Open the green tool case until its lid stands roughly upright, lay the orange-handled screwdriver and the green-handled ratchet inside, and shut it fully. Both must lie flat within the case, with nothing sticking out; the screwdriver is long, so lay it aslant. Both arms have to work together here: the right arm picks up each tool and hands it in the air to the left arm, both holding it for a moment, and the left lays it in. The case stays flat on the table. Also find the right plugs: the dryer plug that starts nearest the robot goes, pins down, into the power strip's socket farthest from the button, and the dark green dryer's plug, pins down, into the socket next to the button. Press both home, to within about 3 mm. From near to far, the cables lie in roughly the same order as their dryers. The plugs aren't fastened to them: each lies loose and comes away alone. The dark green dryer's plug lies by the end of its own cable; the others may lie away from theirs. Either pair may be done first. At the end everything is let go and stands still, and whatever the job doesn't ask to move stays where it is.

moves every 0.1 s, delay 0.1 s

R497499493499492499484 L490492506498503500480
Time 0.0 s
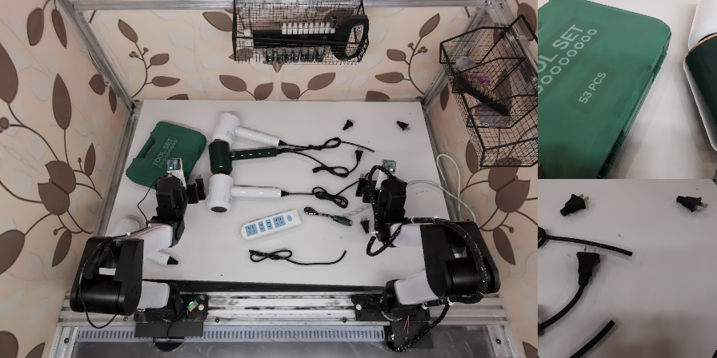C562 R587723372514544589599496486092 L434720371494549587600501506093

R493498487498484499484 L481485513496505500480
R490497481497477498476 L473476519495507501469
R487494479497473498484 L474470522495510501479
R483497479496471498479 L476475520493514501469
R480501478495470498488 L476482518490515501480
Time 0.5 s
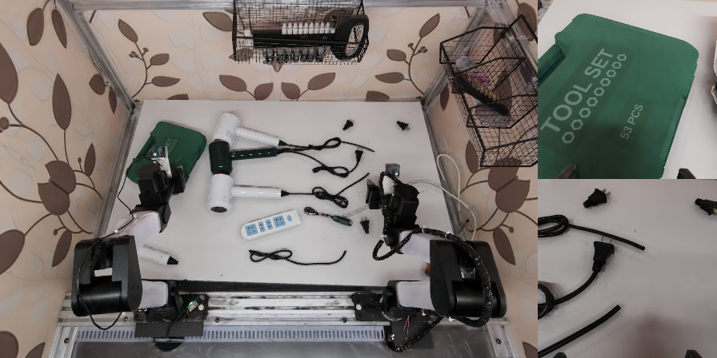C562 R587721367500545589600495503059 L423713378495551586600502505049

R481505481495475498493 L485493512490514500489
R481506481494477498492 L485505511488515500493
R482505481495478499492 L482513511487516501493
R485502481496478499500 L475512516487516501500
R485498480496475499500 L476510516489515502500
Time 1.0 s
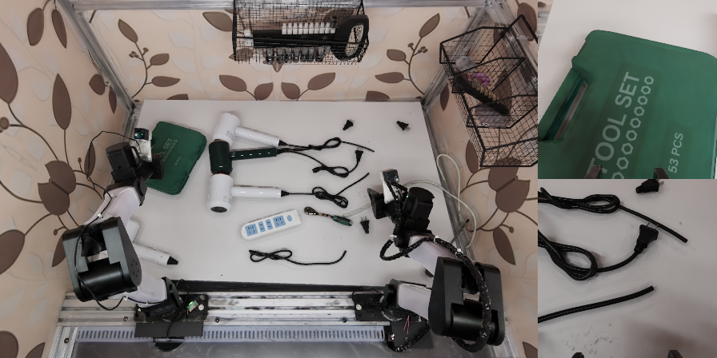C562 R583722360478550584596495529043 L411710386504560580600503493027

R483496479496472499500 L481509514490515501500
R481493478497469499500 L483511511490515501500
R479494475497468499500 L482513511490515500500
R478499471496467499500 L485511508492513500500
R478503469496467500500 L490509505493511500500
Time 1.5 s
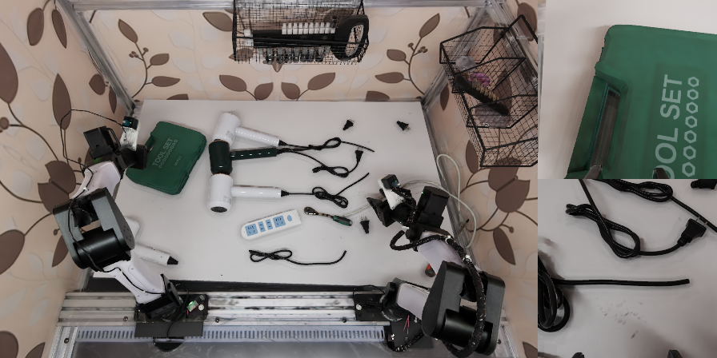C562 R580721354457555571583494555043 L400713394512569571598505479027

R479509467495467501500 L494507502494510499500
R479512466494468502500 L494506503494509499500
R479513466495470502500 L492505503495508499500
R480510469497473503500 L493506502495507499500
R483508472498477503500 L495505501495506498500
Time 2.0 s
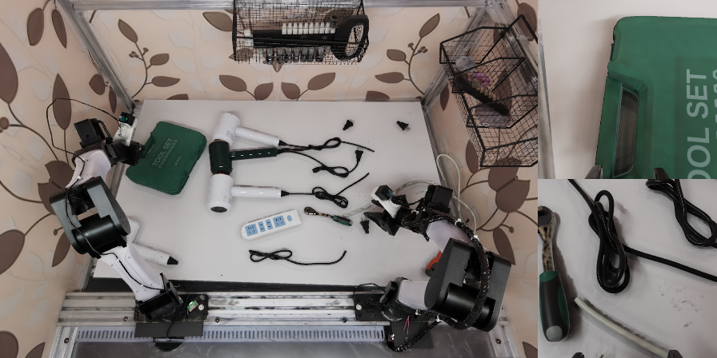C562 R576726345437561548559497581043 L395715397516574566595505470027

R487503480499484504500 L498504499496505498500
R489500484499487504500 L499503499497504497500
R490499486499489504500 L499503499497504497500
R491499487498489504500 L498503500498503497500
R492500487498490504500 L497503501498503498500
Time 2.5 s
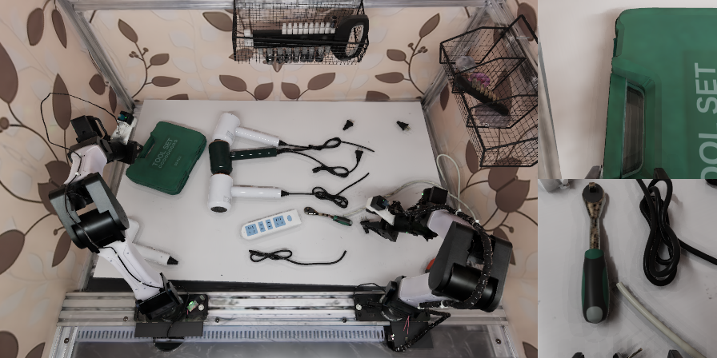C562 R573730339430562535542496590043 L393716398518576562594504467027

R492500487497491504500 L498503500498503498500
R492500487497491504500 L498502501498503498500
R492499488496493504500 L498501500498503498500
R493498490496495504500 L499501499499503497500
R494497492496497504500 L500502498499502497500
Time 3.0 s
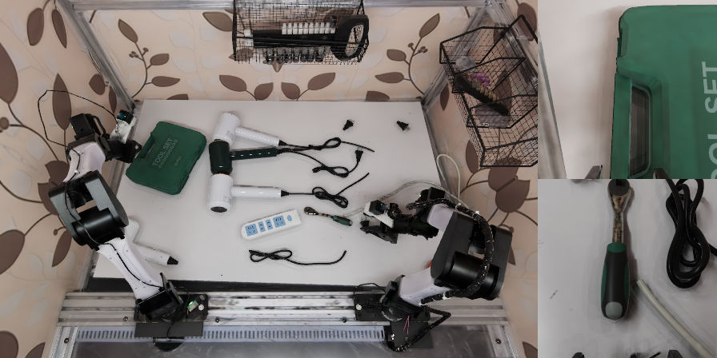C562 R572731337427562528533496594043 L392717399519577561594504465027

R495496493496498504500 L501502498499502497500
R496496494496499504500 L501502499499502497500
R496496494496499504500 L501502499499502497500
R496496494496499504500
R496496495496500504500
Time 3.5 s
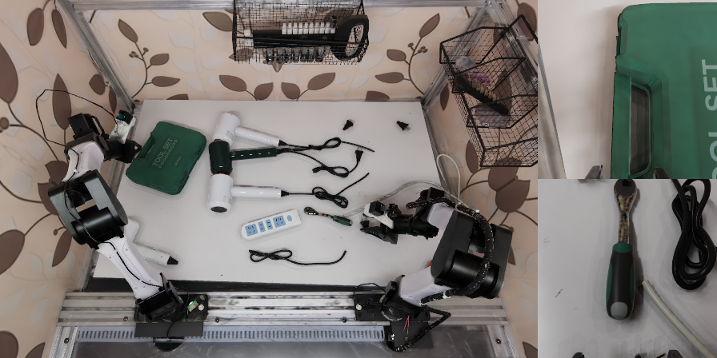C562 R572731336426562527531496595043 L392717399521577560593503464027

R496497496497500504500
R497497497498500503500
R498498499
hold
hold
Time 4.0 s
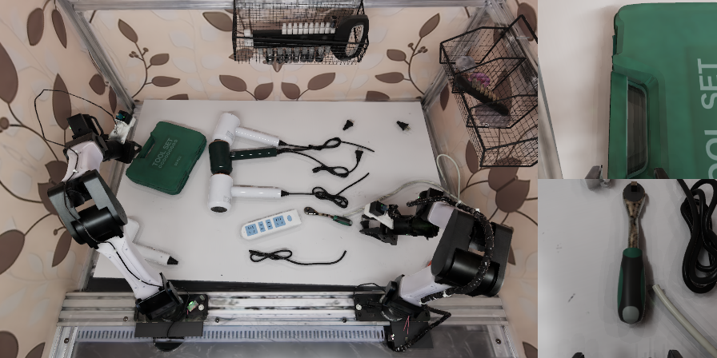C562 R571731334424561524531501595043 L392717399522577560593501463027

hold
hold
hold
R492506504501501500489 L502509511
R486510507501502500489 L503517521
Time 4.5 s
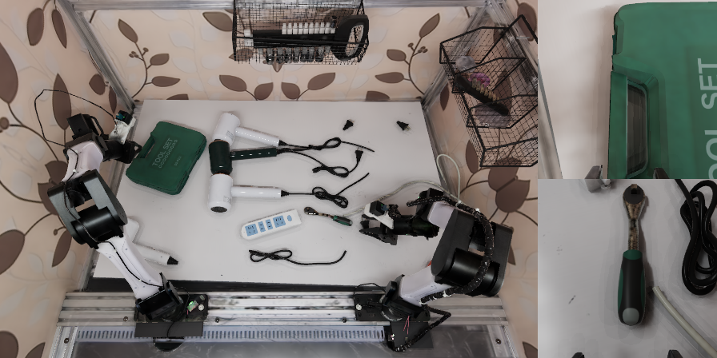C562 R571730335424560524531500595040 L392717399522577560593501463027

R482514508500502500494 L505523527
R485512506500503500500 L505519523
R489510509501504500495 L507513520
R490510508501504500495 L504508519503499502500
R490509508501504500500 L502506519503498503500
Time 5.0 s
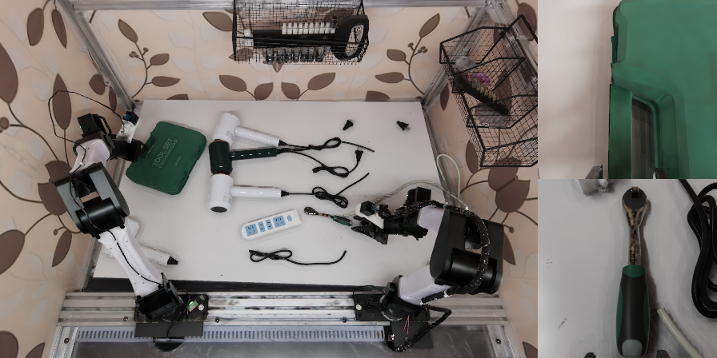C562 R565734336424560525531500595029 L393726405525578558593499462027

R491508507500503500500 L502508517502498502500
R493508506500503500500 L503508514501498502500
R495507505 L502506512501498502500
R495507503 L502505511501498502500
R494507502 L502504511501498503500
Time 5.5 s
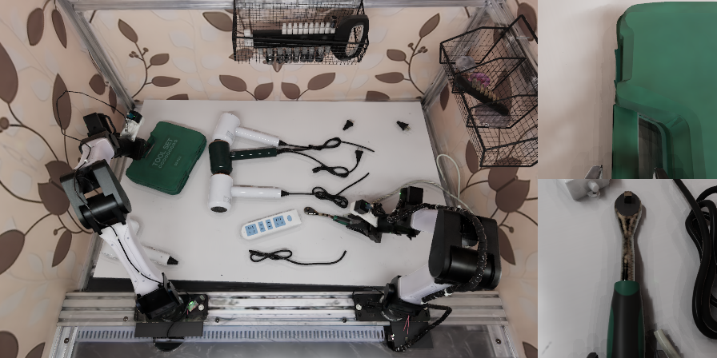C562 R562736339424560526533500594028 L393729409524577559593499463027

R493508502500502499500 L502505512501499503500
R494508501 L502505511501499502500
R497506501 L502503509
R500506501500503498500 L501502506
R501506499499502498500 L502500505
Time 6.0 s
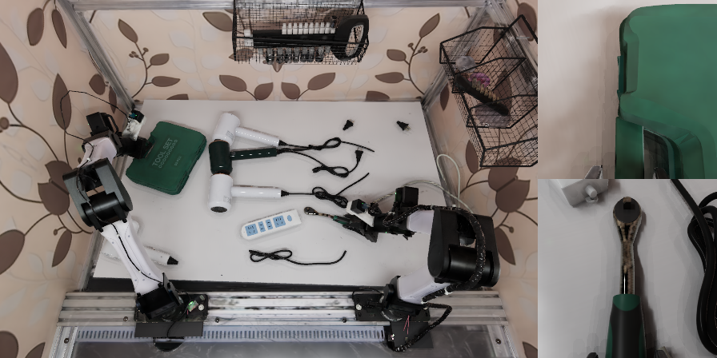C562 R559737339424559527534500594028 L394731411524577559593500463027

R500506499 L502500505
R500506498 L502500505
R501506498 L502500505
R502505498 L502500504
R502504498 L501500502
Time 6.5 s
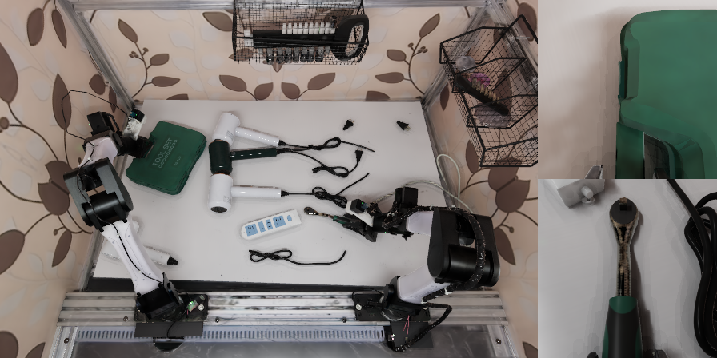C562 R559737340424559528534499594028 L394731412523577560593501463027

R502504498
R501504497 L499501499
R501504497
R501503497
R501503497
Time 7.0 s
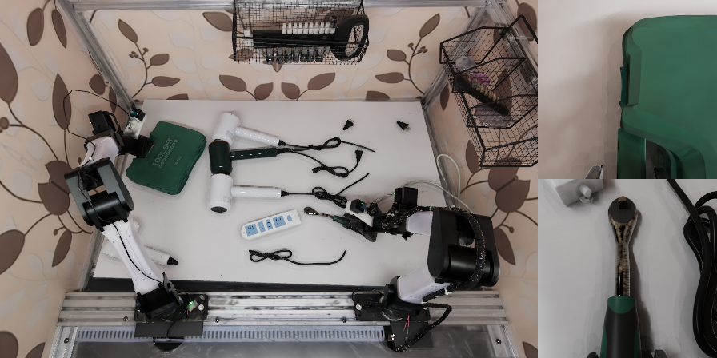C562 R559737340424559529535499594028 L394731412522577560593502464027

R501503497
R501502497
R501502497
R501502497
R501502497
R500502497
R500502497
R500502497
R500502497
R500502497
R500502497
R500502497499501500472 L500500500500500500473
R500502497499501500472 L500500500500500500473
R500502497498500500480 L499500500500500501485
R500502497498500500480 L499500500500500501486
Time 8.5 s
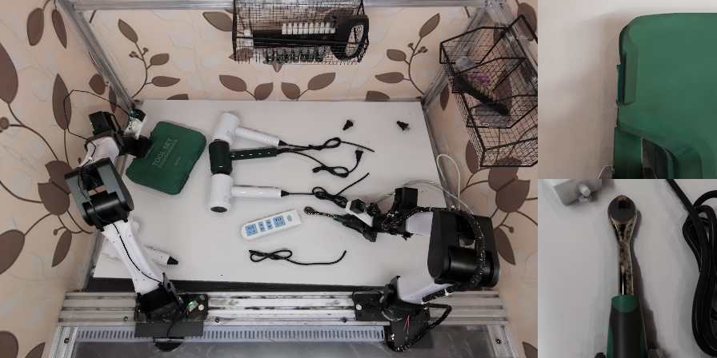C562 R559737340425559529535498594020 L394731412523577560593501464014

R500502497498500500480 L499500500500500501486
R500502497
R500502497
R500502497
R500502497
R500502497
R500502497
R500502497
R500502497
R500502497
R500502497
R500502497
R500502497
R500502497
R500487497 L500496500501500503490
R500472497 L501492500502500505490
R500465499 L500491500503500506490
R500449507504499501490 L502479499505500513490
R498435515508499504490 L504467498508500519490
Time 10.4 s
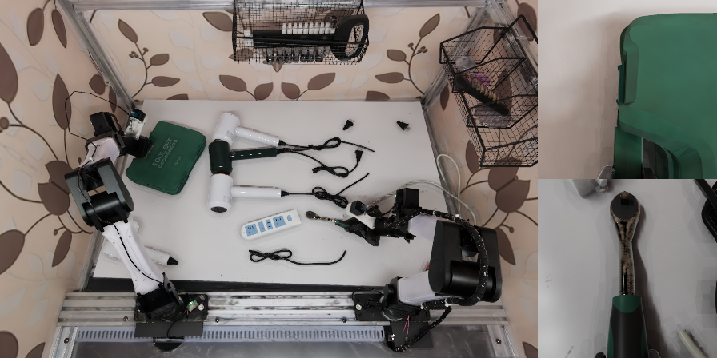C562 R560735335428565524537506593020 L394731412521576561593503465014

R487429528515498509490 L507457498510500525490
R476430536520497513490 L510452498510501527490
R469448538521496516490 L513453498510501528490
R468458540523496518490 L514455497510501527490
R469462544526496519490 L517457496511501527490
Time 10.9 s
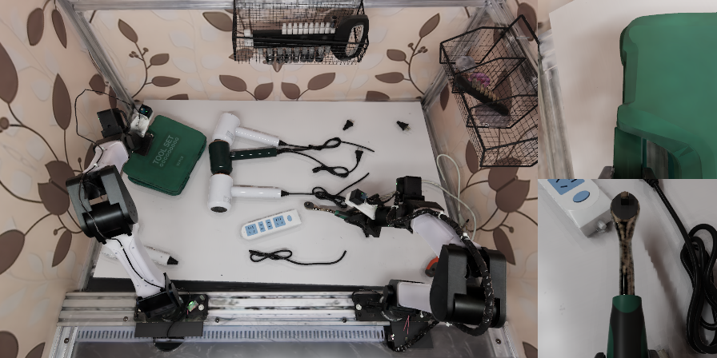C562 R557723339428564526537504593020 L397718410499572569589532468014

R469466543526495520490 L520459495511501526490
R468465543527494520490 L522461494511500526490
R468461544529494520490 L523464493510500525490
R467458544531493520490 L525467492510500525490
R467456543532493519490 L527469491510500524490
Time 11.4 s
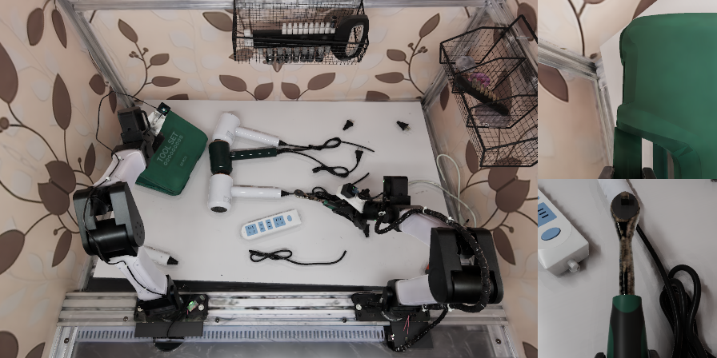C562 R549726348423554533540501592020 L405704407476559577572564474014

R470454538531492518490 L529472490510500524490
R474452533530492516490 L530475489510500524490
R477451529529491515490 L531479488510500523490
R477453525528491514490 L532482487510500523490
R477455522527490513490 L533486486510499523490
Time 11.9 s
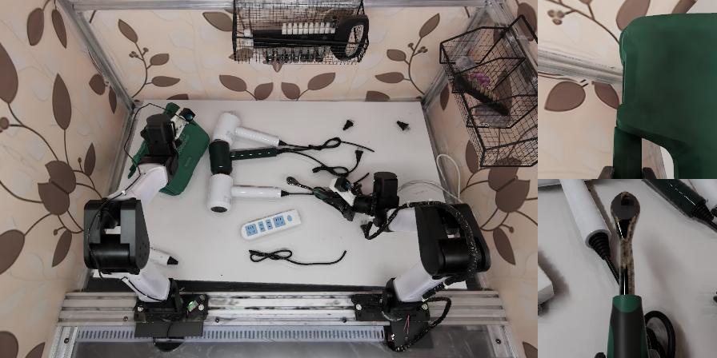C562 R543727357419542541542494590020 L417694403460538583546587483014

R477456521527490513490 L533489486510499522490
R477456520527490512490 L533493485510499522490
R477455520527490512490 L532496485510499521490
R480453517526490511490 L533500486510499521490
R484452515525490509490 L533502487510498521490
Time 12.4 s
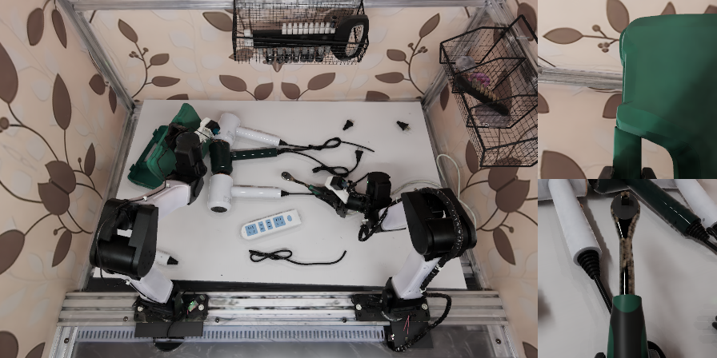C562 R539728361416534543542491590020 L431689397453513587515599494014

R487451513524491508490 L524504490508498516490
R488453511523491507490 L515505493506499510490
R488455510522490507490 L506505497504499504490
R488456509521490507490 L502505499
R489459508520491506490 L500505500502500499514
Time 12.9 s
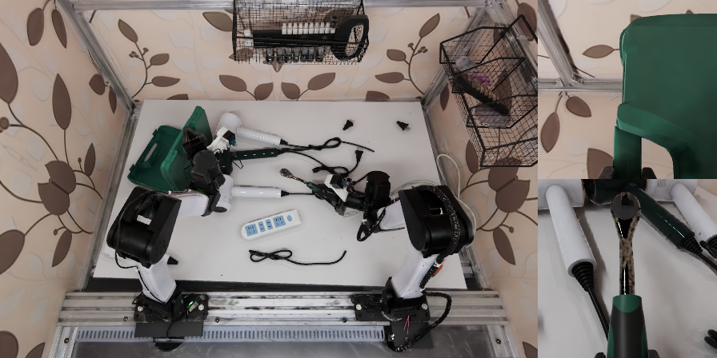C562 R538725363415530544542488590020 L440689394452496587495600501014

R491467504516493505490 L498504501501500498513
R494476500513494504490 L498504501501500497511
R496482500510496502490 L499507501
R498486502508499501490 L510506492
R500491503505500500490 L521506482
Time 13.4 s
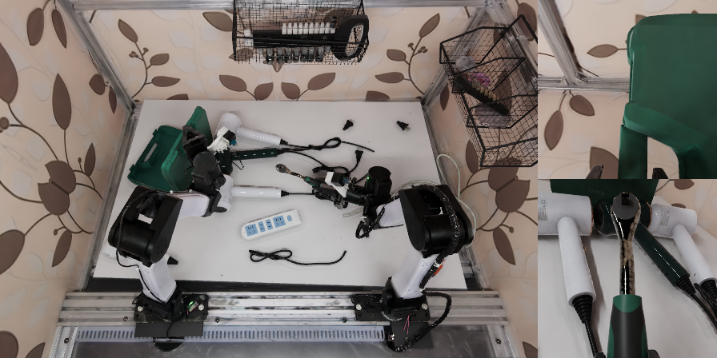C562 R535718364411520540536479591020 L440688394452495587496600504026

R501494503503501500490 L522505480
R501499502 L529500479494503498500
R501501502 L532491480492506496500
R501502501 L525486484494505496500
R501502501 L528483487492509494505
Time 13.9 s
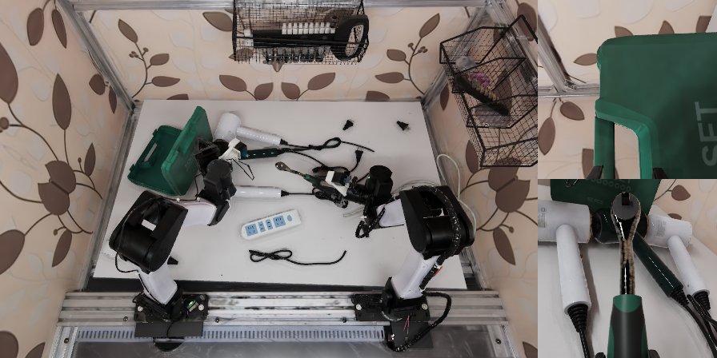C562 R535716364410518540536475590020 L450693387455503589496600495026

R501502501 L529489490487511494505
R501502501 L535489491483514493505
R501502501 L542484491483517491500
R501502501 L544487490481519491500
R501502501 L543493487479519492500
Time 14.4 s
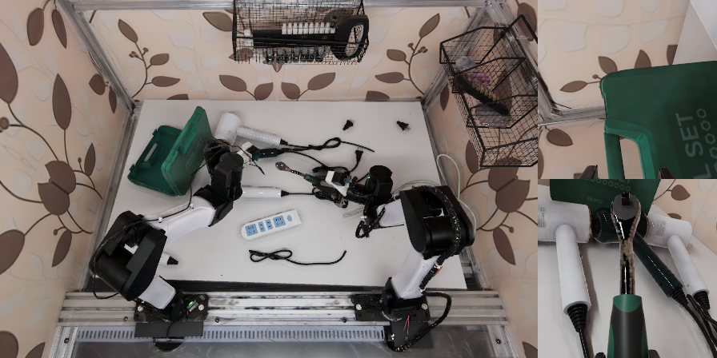C562 R535716364410518541536475590020 L460690383467521592500598478033

R501502500 L542495485477519492500
R501502500 L543493483477519492500
L542490482478519491505
L542489480478520491505
L542491479478520491500
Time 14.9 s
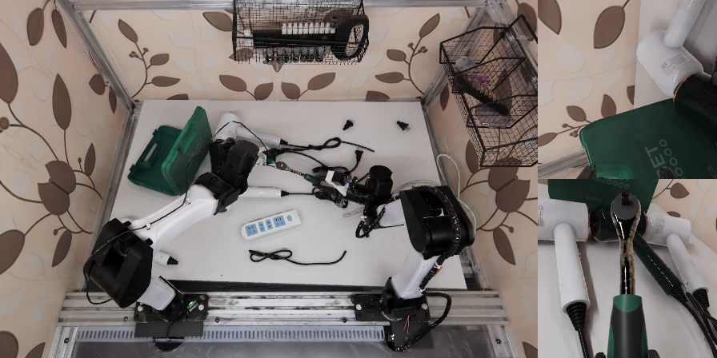C562 R535716364411519541536476590020 L474690381487547587500588453036

L543492479477520491500
L544496479477520491500
L544500478476520492500
L542502477476520492500
L541501478476520492500
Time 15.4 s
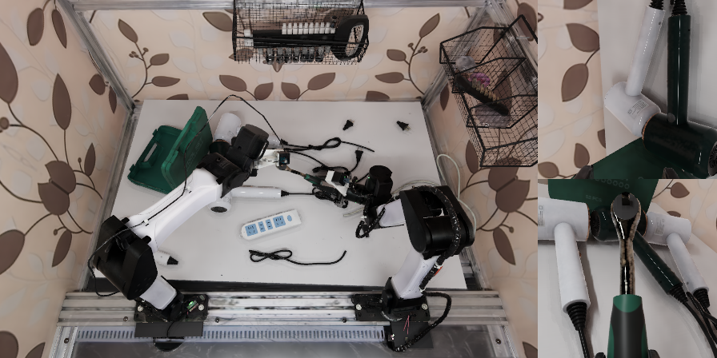C562 R535716364411519541536476590020 L488689377508568573495573432037

L540501479476521491500
L539502479476521491500
L538504479476521492500
L534505481477521492500
L523500483483516493500
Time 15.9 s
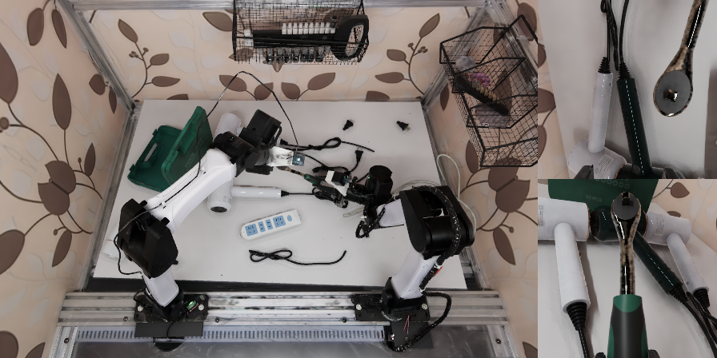C562 R535716364411519541536476590020 L502693374526584548484553416037

L520499484484515493500
L520496484485515493500
L523494488487514493500
L517494488490512494500
L513494486490511495500
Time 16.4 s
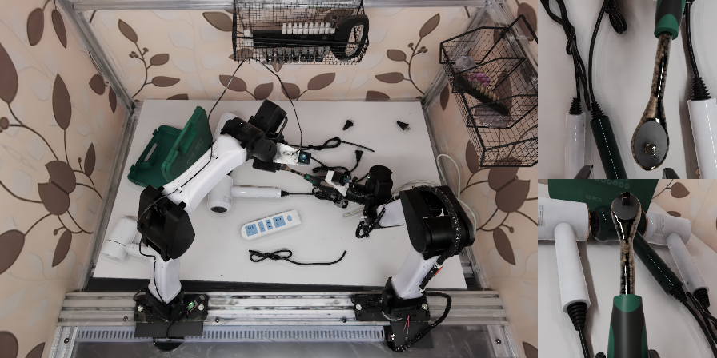C562 R535716364411519541536476590020 L509698372535589528475537411037

L512492487491510494500
L513491490492509494500
L513492490492509494500
L513492490492509494500
L513492490492509494500
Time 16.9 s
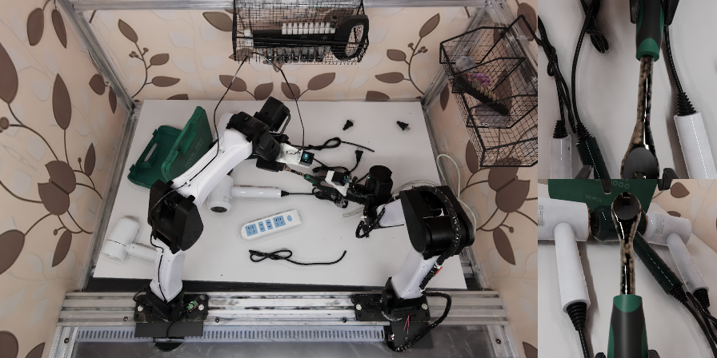C562 R535716364411519541536476590020 L512700371539591516469530410037

L510490490493508495500
L507489490495506495500
L505488490497505496500
L504487490498504496500
L504487491498504496500
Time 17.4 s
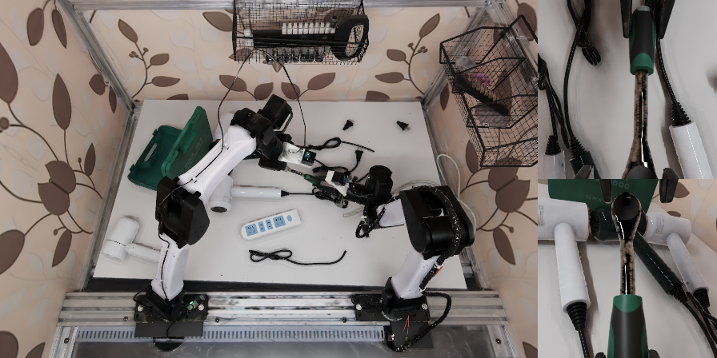C562 R535716364411519541536476590020 L514701371540591510466525409037

L504487492498504496500
L504487494499503496500
L503489496500502497500
L501494497
L500495499
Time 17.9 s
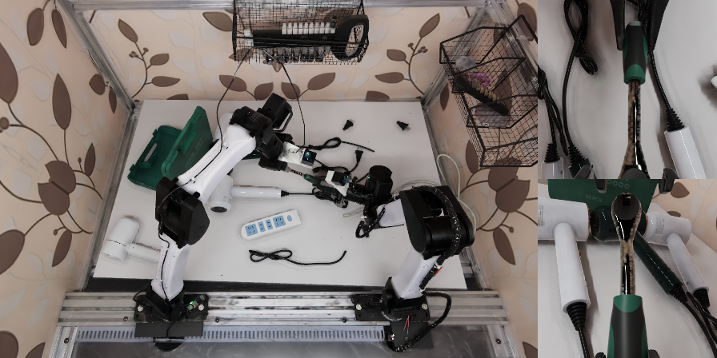C562 R535716364411519541536476590020 L515699369543590507464524410037

L500495500
L500495501
L500496501
L500496501
L500496500
L500497500
L500497500
L500497500
L500498500
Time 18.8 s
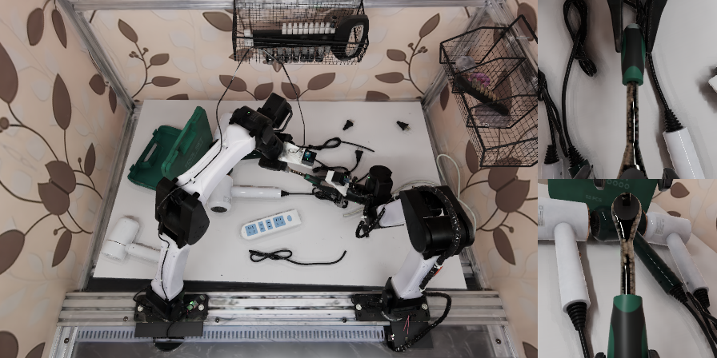C562 R535716364411519541536476590019 L515698368544590507464524410037

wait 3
L500502501
L500502501
L500502501
L500502501
hold
hold
L505512500
L510521500
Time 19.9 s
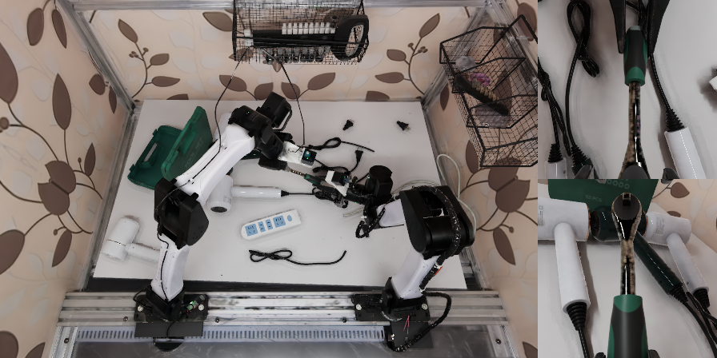C562 R535716364411519541536476590019 L515697369544589507464525410037

L512526500
L513525500
L514522500
L512522500
L510522501
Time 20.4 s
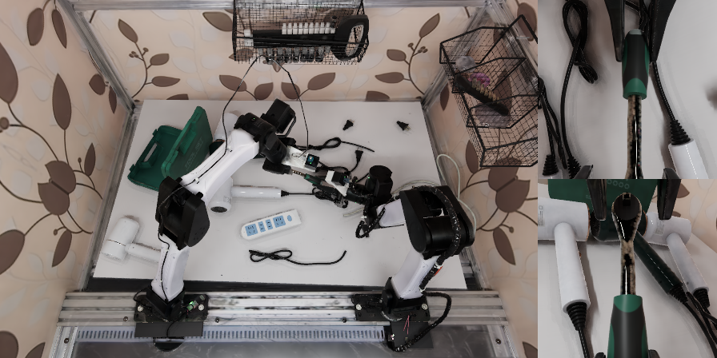C562 R535716364411519541536476590019 L518703369545589508464527411037

L508522501
L506521500
L506524499497500502500
L506525498497500502500
L507527498496500502500
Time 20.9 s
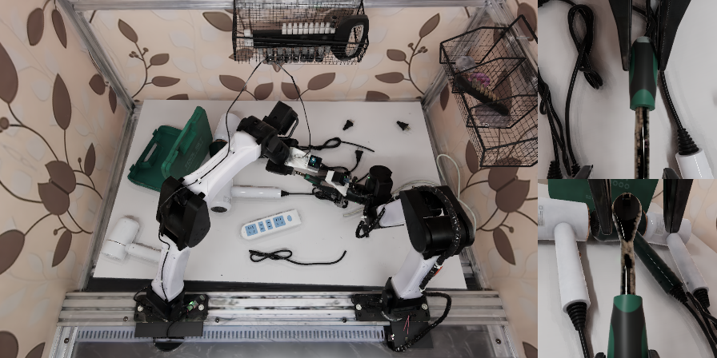C562 R535716364411519541536476590019 L520704369546588510465529411037

L506526497496500503500
L505523498496500502500
L504522498496500503500
L503521498496500503500
L502520497496499503500
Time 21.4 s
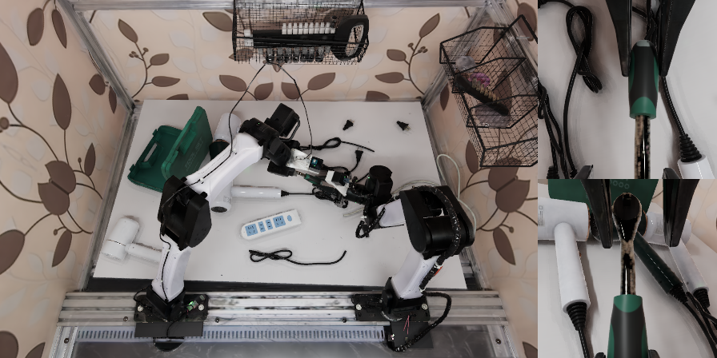C562 R535716364411519541536476590019 L521706369546588510464529411037

L502519497496500503500
L502516497497500502500
L501511498
L500505499
hold
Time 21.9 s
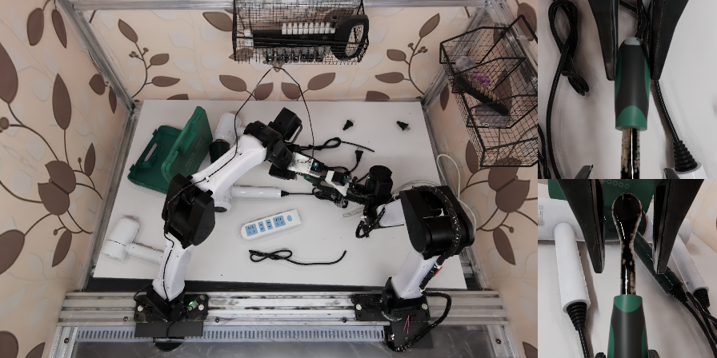C562 R535716364411519541536476590019 L522711369544589507464525410037

hold
hold
L499500500500500500462
L499500500500500500462
L499500500500500500484
L500499501500500500491
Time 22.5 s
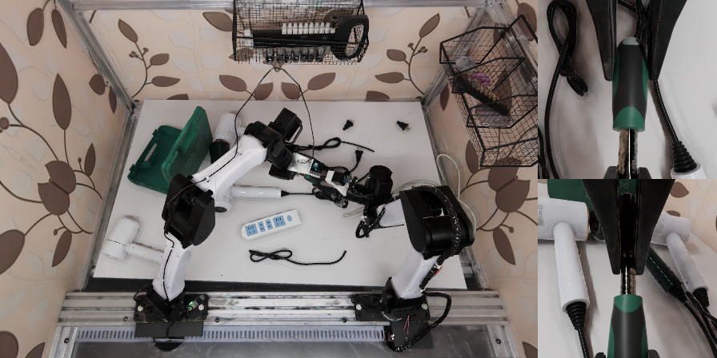C562 R535716365411519541536476590019 L522711369544589507464525410010

L500499501500500500491
L500499501500500500491
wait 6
R500499500500500500520
R500499500500500500520 L500498500
R500499500500500500518
L500496500
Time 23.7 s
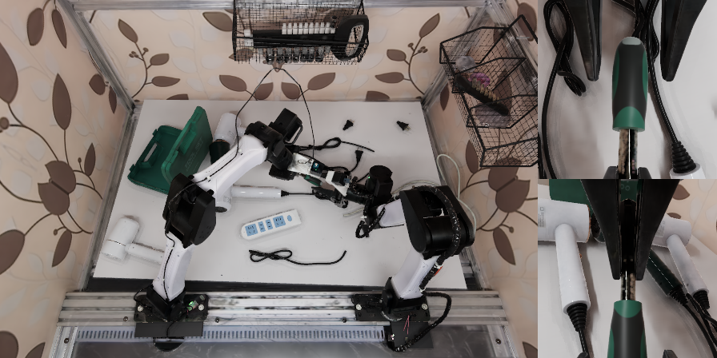C562 R535716364410518541536475590038 L522712368543590506464524410010

R514499494 L501494501
R527496488 L501494501
R528496486 L501494501
R529498482495504499500 L500495500
R529503476491507500500 L500496500
